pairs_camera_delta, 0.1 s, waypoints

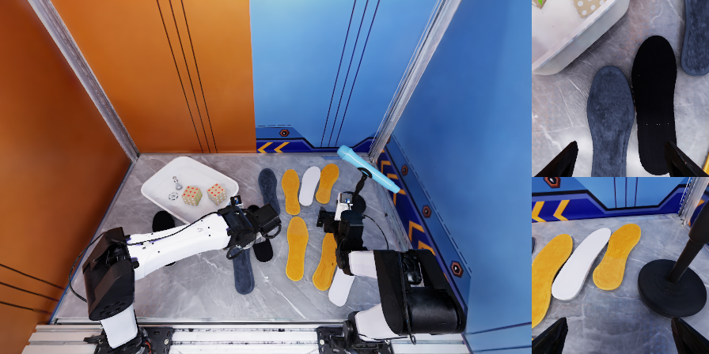R 252 124 824, 8 -42 90, 100 7 -6, 92. L -77 184 739, -13 20 97, 97 -19 17, 82. Camera 788, -1 -65 -76

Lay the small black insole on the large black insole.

R: position x=+0 y=+0 z=+0 | L: position x=+36 y=+7 z=+21 rotation rx=-0.3 ry=+0.1 rz=-0.5 grip=+1
